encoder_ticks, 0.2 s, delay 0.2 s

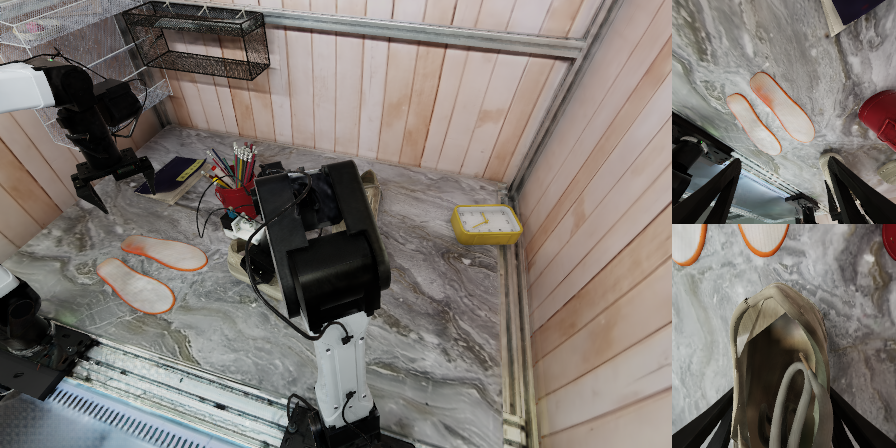R joints 36 102 65 -41 -16 -44, 259 -56 53, -2 35 -94, 99 -13 -7, 80. L joints -9 94 81 -80 5 -62, 273 250 153, -7 -7 -100, 80 -60 -1, 92. Camera -103 -319 636, 65 20 -73, 29 -96 0
2463,3212,2790,1586,1861,1546,80,1951,3116,2974,1138,2107,1345,92

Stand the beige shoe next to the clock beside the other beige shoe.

2435,3233,2880,1655,2021,1987,39,1951,3116,2974,1138,2108,1345,93
